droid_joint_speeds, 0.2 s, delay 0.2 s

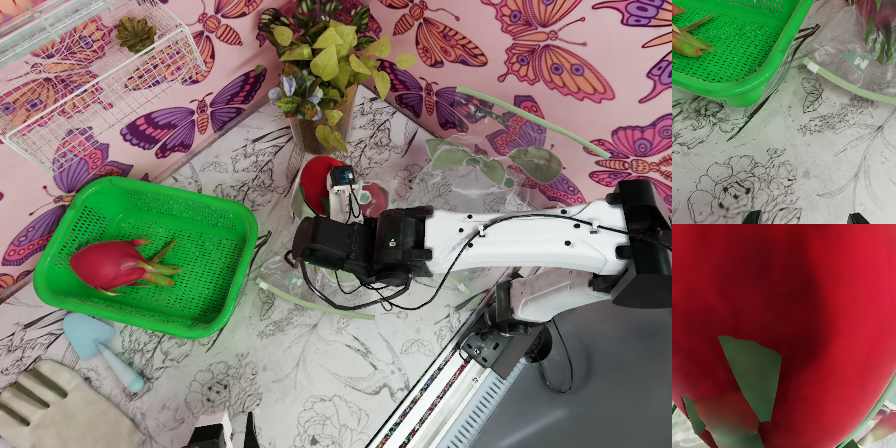R joints 36 88 64 -39 34 65, 341 -172 151, 63 -23 -74, -54 -82 -21, 14. L joints -36 42 35 -27 2 2, 220 138 193, 66 -51 -56, -61 -79 0, 36. Camera 163 7 749, 27 -29 -92, -73 -69 1

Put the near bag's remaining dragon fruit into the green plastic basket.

[0.00, 0.38, 0.37, 0.18, -0.19, -0.46, 1.00, 0.00, 0.00, 0.00, 0.00, 0.00, 0.00, 0.60]
